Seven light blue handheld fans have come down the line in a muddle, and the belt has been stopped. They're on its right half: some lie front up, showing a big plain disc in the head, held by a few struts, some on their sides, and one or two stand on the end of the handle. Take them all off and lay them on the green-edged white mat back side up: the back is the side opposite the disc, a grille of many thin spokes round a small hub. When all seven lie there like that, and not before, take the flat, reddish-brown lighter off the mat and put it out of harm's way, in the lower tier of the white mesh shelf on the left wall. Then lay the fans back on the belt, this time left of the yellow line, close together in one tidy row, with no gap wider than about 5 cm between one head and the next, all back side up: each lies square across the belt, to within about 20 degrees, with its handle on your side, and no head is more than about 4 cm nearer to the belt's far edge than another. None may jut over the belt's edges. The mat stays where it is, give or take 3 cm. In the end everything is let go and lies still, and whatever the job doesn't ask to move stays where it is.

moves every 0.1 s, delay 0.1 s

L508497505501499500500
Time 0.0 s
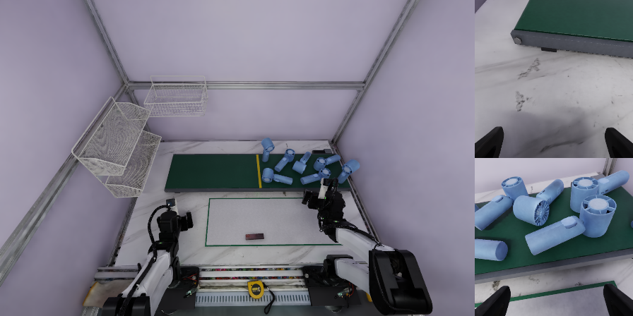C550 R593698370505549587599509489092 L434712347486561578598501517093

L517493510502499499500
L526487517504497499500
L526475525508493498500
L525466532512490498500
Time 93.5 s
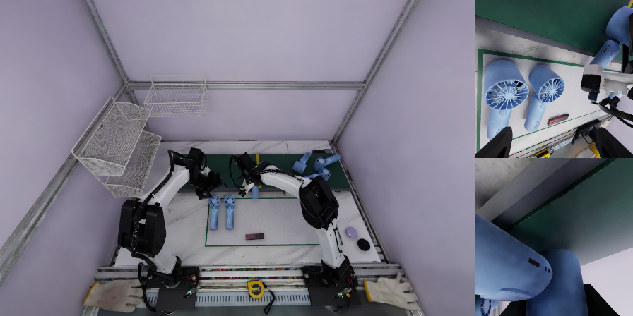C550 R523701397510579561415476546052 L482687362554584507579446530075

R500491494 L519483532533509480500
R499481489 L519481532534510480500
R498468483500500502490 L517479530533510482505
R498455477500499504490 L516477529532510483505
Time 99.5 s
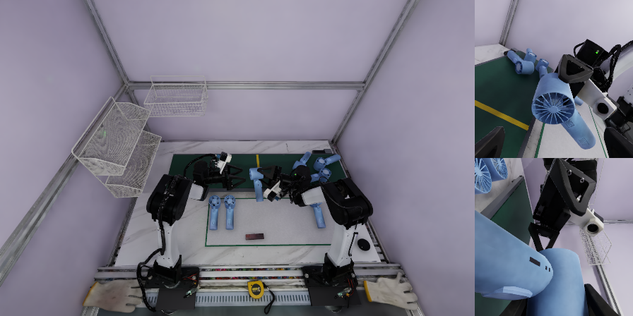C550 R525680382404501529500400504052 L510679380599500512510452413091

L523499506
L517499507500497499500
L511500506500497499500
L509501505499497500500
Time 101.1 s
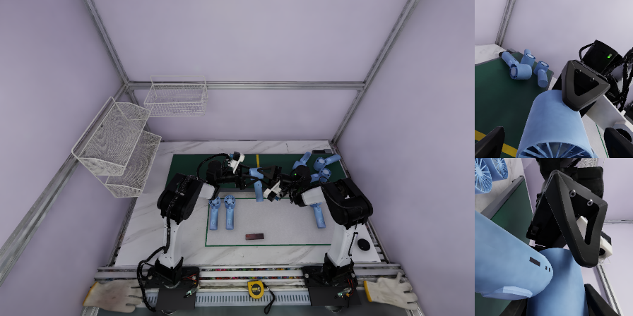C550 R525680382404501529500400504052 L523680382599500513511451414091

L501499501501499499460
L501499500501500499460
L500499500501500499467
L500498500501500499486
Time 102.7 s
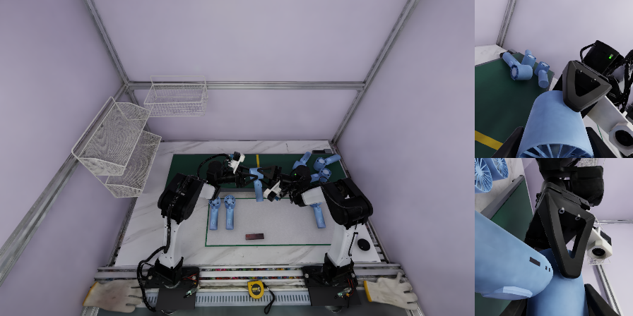C550 R525680382404501529500400504055 L523681382599500513512451413053

R502500499500500500516
R503501499 L500498500
R514502495 L491499502499499501490
R525502492 L482499504498498502490
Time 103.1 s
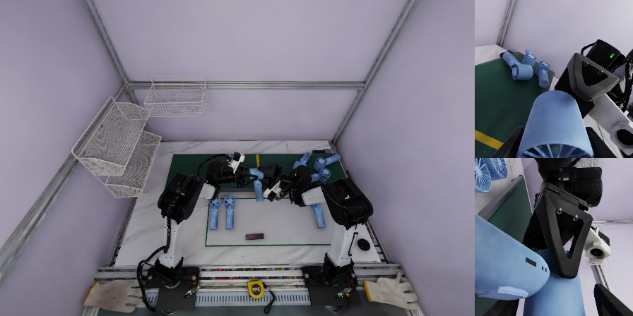C550 R525679382404501529500400503073 L523681382599500513512452413053

R537503493495505497500 L482501500494496507490
R542503496491510494500 L484500496491494511490
R537505499487514491500 L489499489488492514490
R532512503484516489500 L494502487486491516490
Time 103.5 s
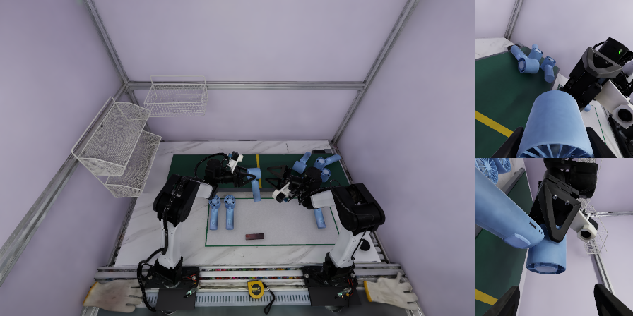C550 R536677380407503536499400505073 L520681383598508517519448417053

R528522506480518487500 L496511486483490519490
R529531508477520486500 L498519483480490521490
R529533508476521485493 L498521482479490523490
R530532508476522485493 L497516484481490524490
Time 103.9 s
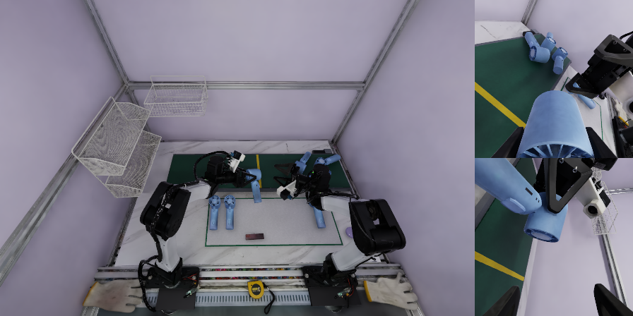C550 R544676381415516551492402518072 L520682379593528525537442427053

R531528509477522484492 L497509486484490524490
R533523510479521484500 L497505486486491524490
R535520509479520483494 L495506484487492525490
R536521507479519482500 L494507484488493527490
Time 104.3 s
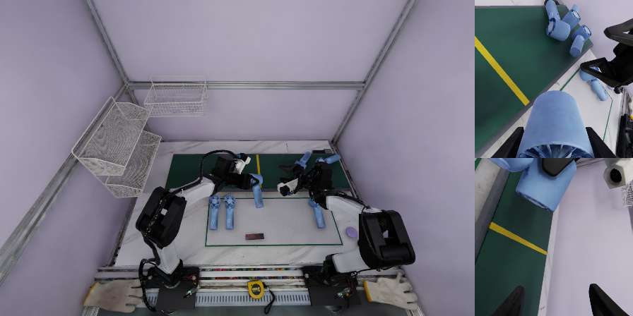C550 R552680384430536562485408537062 L521685376581553526556443440053

R537520504479518480495 L493507483489494528490
R538520501479517480500 L492507483490495528490
R540519499478516479500 L491512483490496529490
R541518497478515478500 L489519482489497531490
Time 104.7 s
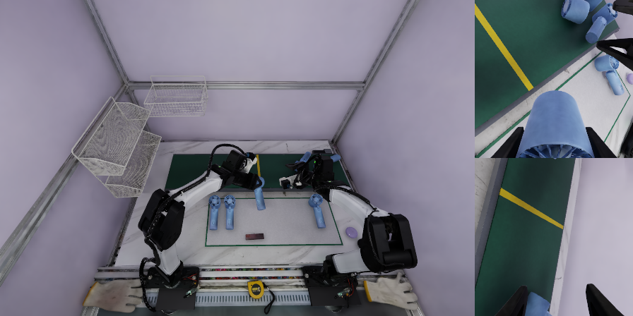C550 R561681387450556566480418554057 L523683372564572526572456446053

R541519496478514477500 L488524482488498532490
R541524494476513477500 L486523481489499533490
R542528492474512476500 L485521481490499533490
R543527491474511476500 L484521480490499533490
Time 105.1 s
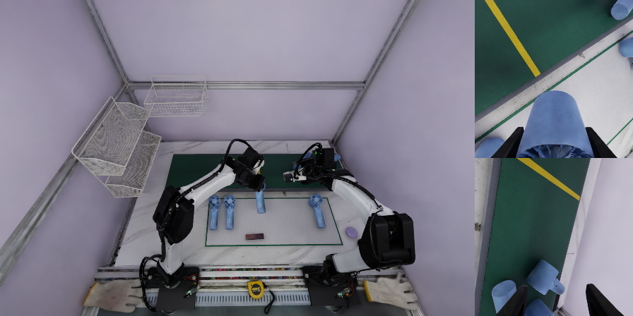C550 R571681389472573563475431568057 L525685370542588522581474448053

R544524490475510476500 L483526479490499533490
R544522489475510476500 L481531479490499534490
R541522488476508478500 L479539481491498528490
R536521487478507480500 L479541484492497522490
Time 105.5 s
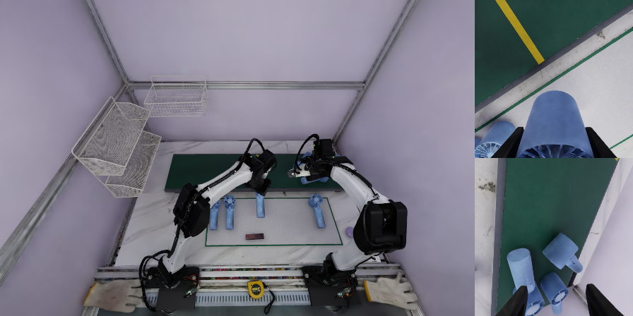C550 R582683391495586551472449582057 L527691366518597517584494446053

R531520485480505483500 L478538488494496516490
R526517486482504486500 L481533491495496512490
R522518489484503489500 L483532492495496510490
R520520491486502491500 L486530493495496508490
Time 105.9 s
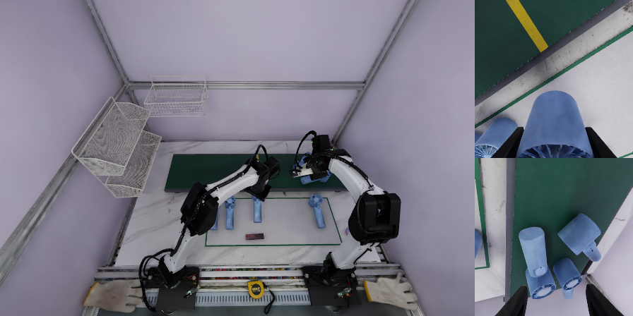C550 R589685391510591541472463588057 L524698364506599515584503446053

R517521491487501492500 L488528493496496507490
R515520491488501493500 L488525493496496506490
R512516493489500494500 L488522492496496506490
R510513493490499495500 L488521492496497506490
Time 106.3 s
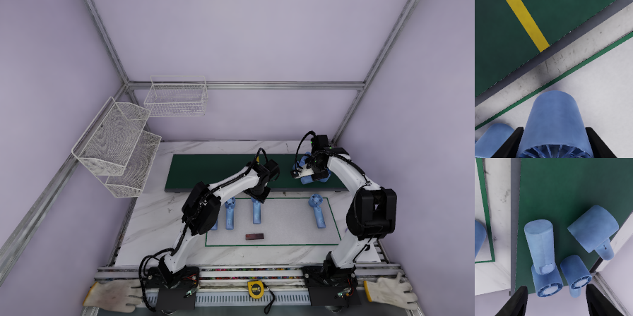C550 R592688391516592536473469591057 L524703365505599515584504446053

R508511492491499496500 L488523492495497506490
R507511491491499497500 L487522491495497506490
R506511491491498497500 L487521491495497506490
R506511491492498498500 L487520491495497506490
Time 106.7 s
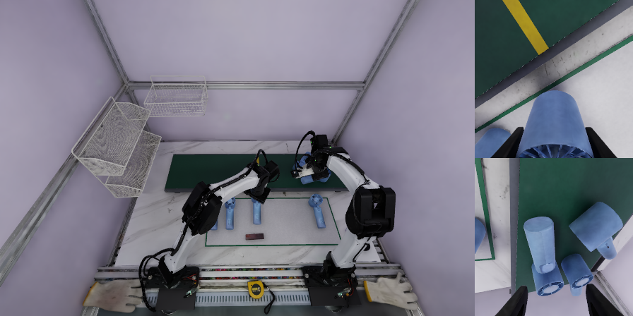C550 R593688391517592535473471592057 L524705365505599515584504446053

R505510492493499498500 L487518491495497506490
R503507493495499499500 L487517491495497506490
R501504496497499499500 L486517490495497507490
R500501499 L486516490495497507490
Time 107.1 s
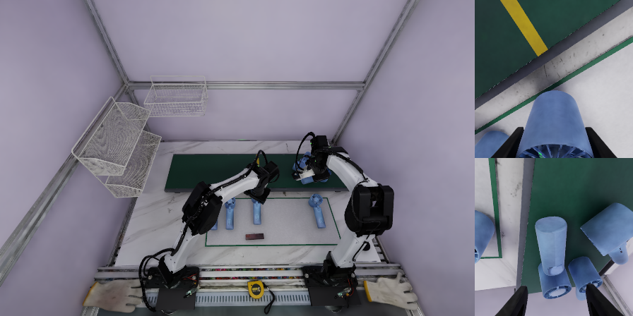C550 R595691389519594529471476593057 L525705365506599516584503446053

L486516490495497507490
L486516490495497507490
L487514490495497506490
L490509493496498504490
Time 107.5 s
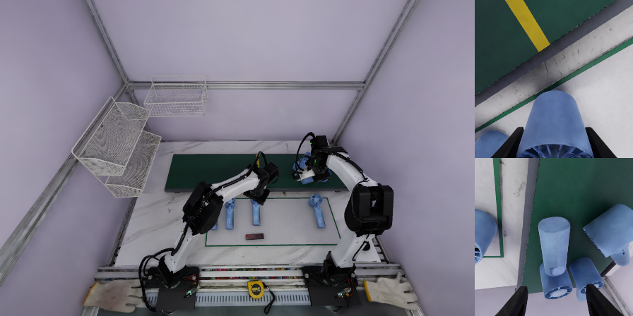C550 R595691389519594529471478593057 L523708364503599514585505447053

L494502496498499503490
L497499498
L498499499
hold
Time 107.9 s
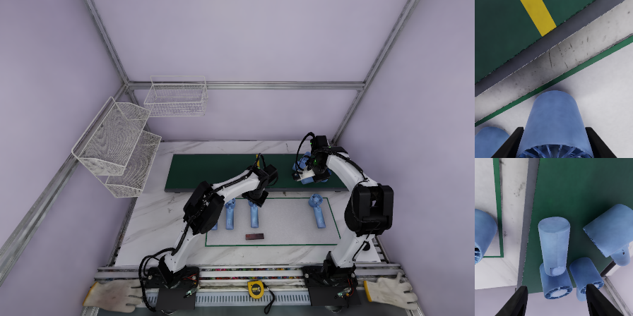C550 R595691389519594529471477593057 L521710363500599512585506448053

hold
hold
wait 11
R501510502 L501498501500500499530
R503519505 L501498501500500499530
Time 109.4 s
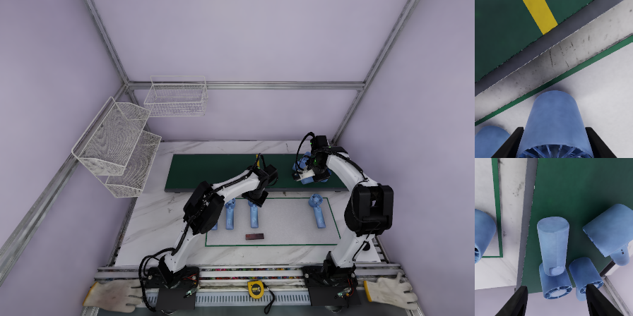C550 R595691389519594529471477593057 L521710363500599512586506449057

R506532507 L501497500500500499521
R508542507 L501495500
R508540506 L501483499
R506533507 L501472498
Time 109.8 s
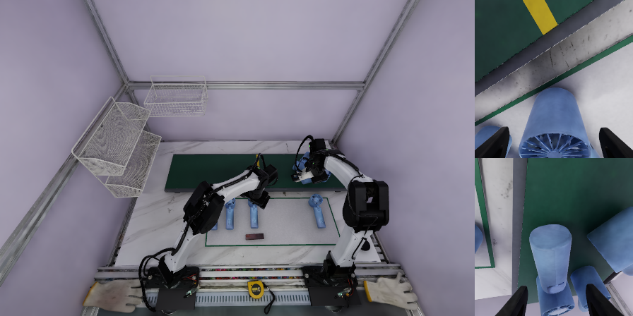C550 R596699391519594529472477593057 L521709363500599512586506449081

R503519505 L501460497
R502511502 L500454495499499499500
R501507499 L498451493
R501507496 L494454493493493496500
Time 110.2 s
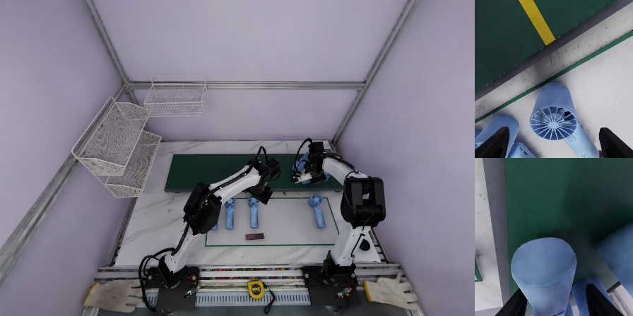C550 R598704394520593530472476593057 L523698364501599513586506448081

R501508494497499501500 L490460493487488494500
R501508493497499501500 L488476494481485491500
R501507494497499501500 L485492497478482490500
R499505495 L485508497476481490500
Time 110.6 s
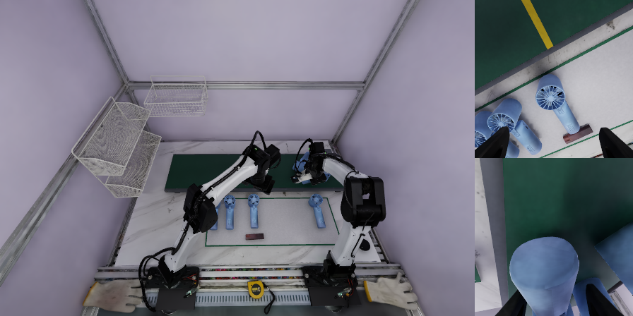C550 R598705394520593530471476593057 L523683365510599509590495456081

R499502498 L490512497476481489500
R499501499500499500464 L496510498477482487500
R499501499500500500464 L499508500478482485500
R500500499500500500481 L499506502478481484500
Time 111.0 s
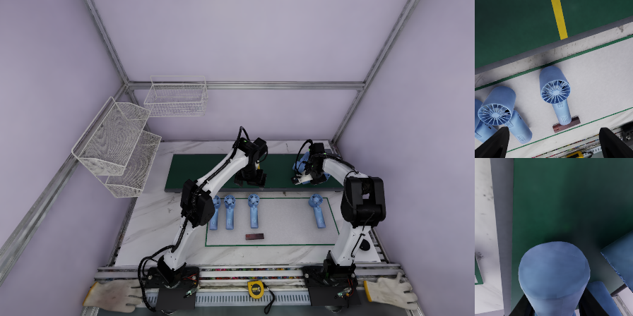C550 R598706393519594529471477593037 L518684367519598493595480475081

R500500500500500500487 L500505503478481484500
R500500499500500500487 L500505503478482484500
R500500500500500500487 L501506503477482484500
R498489497 L502504504477482483500
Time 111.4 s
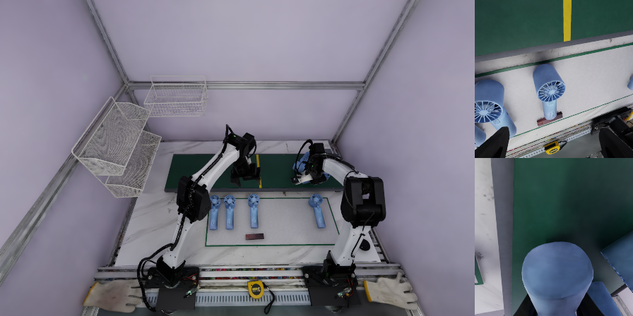C550 R598706393519594529471477593035 L516684370534592483594465497081

R496477495 L502503505477482483500
R493464491500500502490 L502502505478484483500
R489451489502501503490 L503501504479486484500
R487441491504501504490 L504500502480488485500
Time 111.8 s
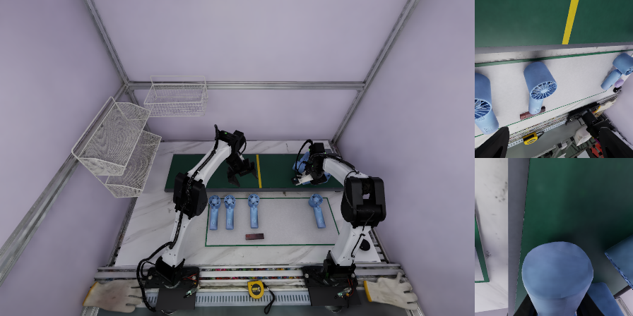C550 R597705391518595525470481593035 L514683373550583476587454519081

R478437496511503510490 L503497504479487485500
R468440498514504516490 L502494506478485483500
R473456498512504513490 L502494504482488486500
R471465499512504516490 L502490506482488485500
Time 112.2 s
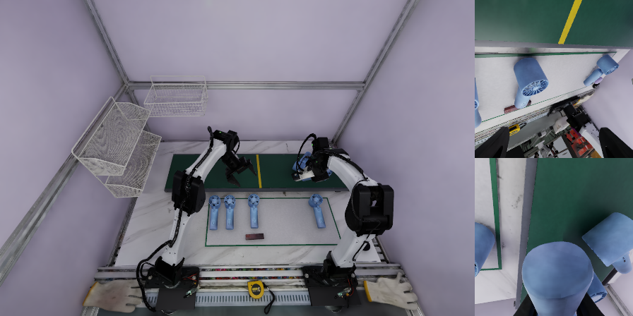C550 R592692389510595530474473593035 L513683376561574471578449536081

R469471499513505519490 L503489506481487483500
R464472500515505523490 L503488509478485481500
R460468504518505525490 L501487512476483480500
R458465509521505526490 L502486513476483480500
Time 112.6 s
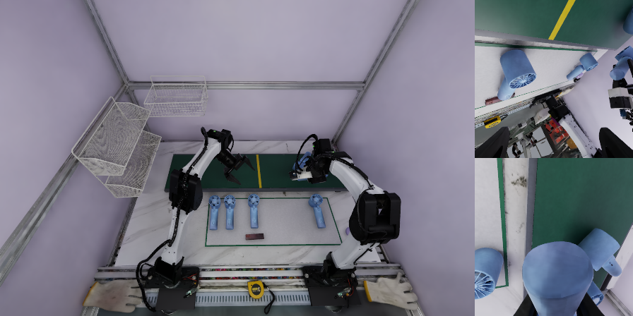C550 R585690385496594535483465592035 L513679378573562471566446552081

R458465512522505527490 L503487512475483479500
R458466513522505528490 L509490508479487482500
R458464515522505529490 L514490504484490484500
R457462515523505529490 L513484503491493487500
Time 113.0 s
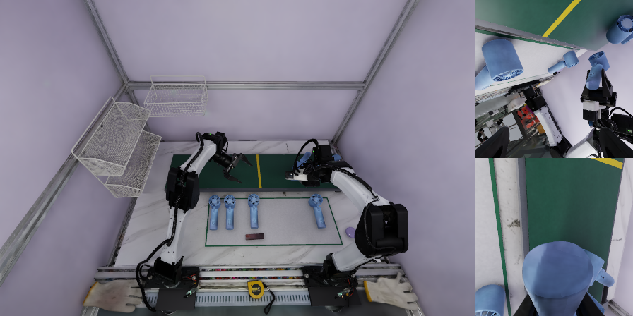C550 R575688383478586545497453588035 L513681382584547472551452571081

R456458515523505530490 L509481501495496489500
R455455514524504531490 L506476500498498490500
R455452515524504531490 L504476497499499491500
R455450513524503532490 L503478496499499491500
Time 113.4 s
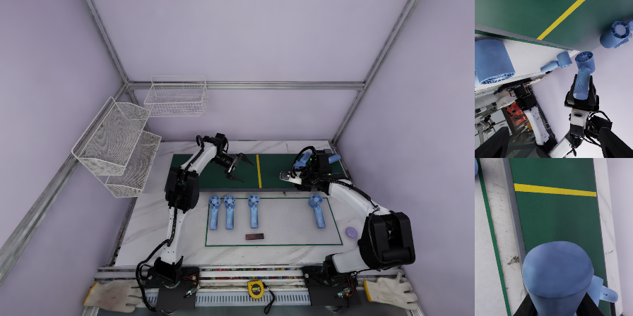C550 R564688381462574555514446583035 L515682384586543475546454576081

R455447512524503533490 L502479495499500492500
R455445509524502534490 L502482496498500493500
R455441508525501534490 L502489497498500495500
R455437505525499535490 L501495498498500497500
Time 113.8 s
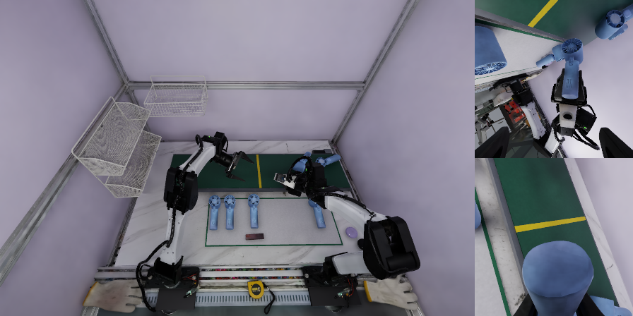C550 R553688379449559563531444577035 L515677383589539475543451576081

R455433502525498536490 L500498499
R467435505522498529490
R467434501521497529490
R468436498520496529490
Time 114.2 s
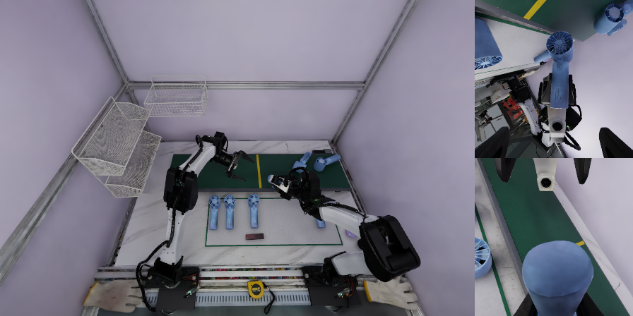C550 R543685377438540567544447572035 L516676383590536474542451577081

R471444496518496525490 L500502499
R473448495516496524490
R477448496516496523490
R478449495516497522490
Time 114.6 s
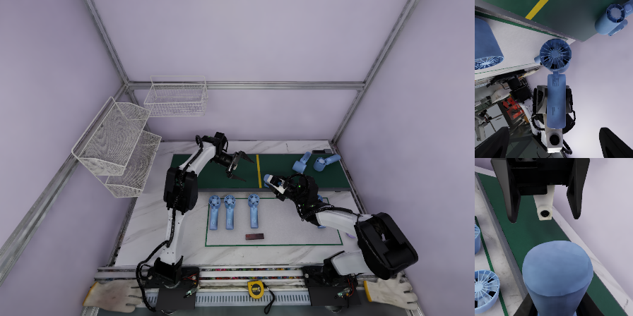C550 R536680374430525567551452571035 L516676382590536474542452577081

R481451496515497521490
R485452498515498518490
R489452499515499517490
R490454499514499516490
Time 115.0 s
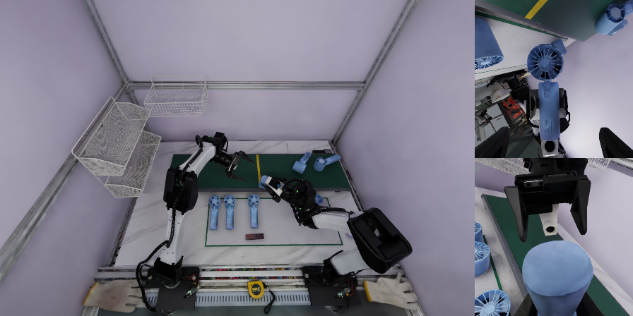C550 R531678372426516566554456572035 L516676382590536474542452577081

R489455498514499515490
R489457497513499515490
R489458497513499515490
R492459498513500514490
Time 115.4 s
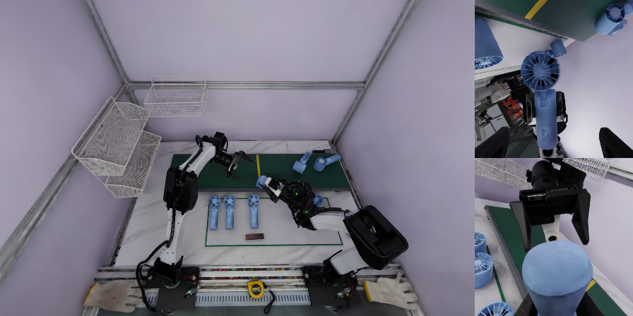C550 R528677371424510564555458572035 L516676382590536474542451577081

R495460500512500512490
R498460501512501511490
R498461501512500510490
R498462501512501510490
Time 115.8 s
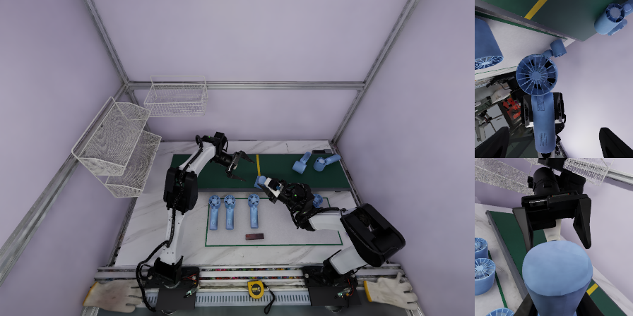C550 R527676370424507564556459572035 L516676382590536474542451577081

R498463501511500509490
R498465501510500509490
R498470501509500507490
R498473501509500506490
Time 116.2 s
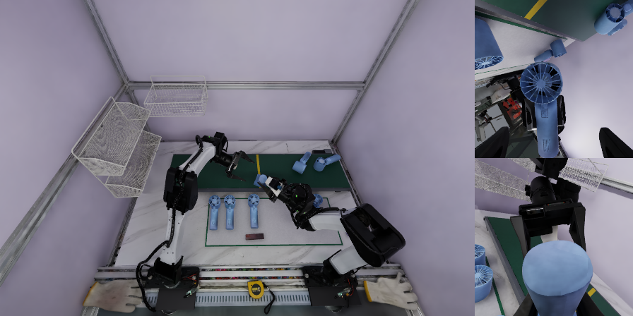C550 R527673370424502565558459570035 L516676382590536474542451577081

R499478501507500504490
R500483501506500503490
R500490500503500501490
R501495500
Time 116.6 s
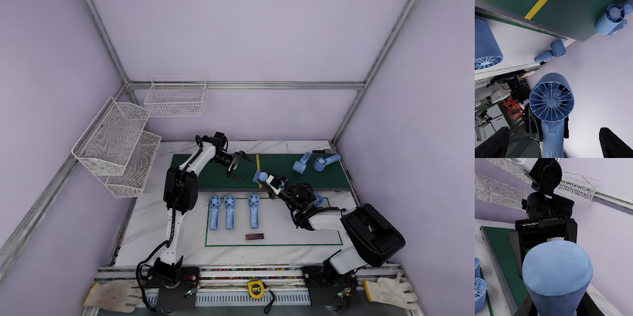C550 R526668371424495564560457568035 L516676382590536474542451577081

hold
hold
R500504500
R500504500
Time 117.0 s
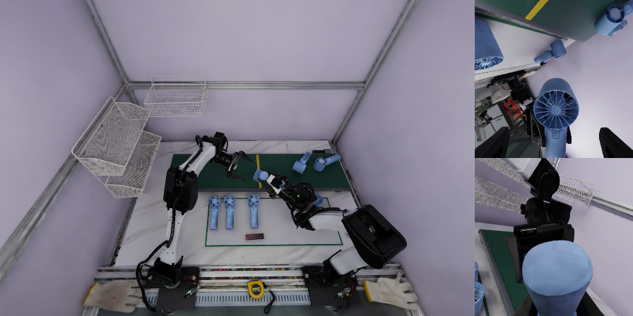C550 R526666371424493564560456567035 L516676382590537474542451577081

R500504500
R500504500
R500504500
R500503500
R500502500
hold
